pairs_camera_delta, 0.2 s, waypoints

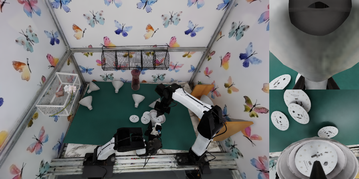R 162 183 795, -28 77 57, 89 44 -16, 0. L 136 251 831, 14 -72 68, 95 28 10, 34. Camera 885, 1 -66 -75

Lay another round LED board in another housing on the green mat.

R: position x=-2 y=+3 z=-1 rotation rx=+0.5 ry=+0.0 rz=+0.3 | L: position x=+0 y=+0 z=+0 rotation rx=+0.0 ry=+0.1 rz=-0.1 grip=-34
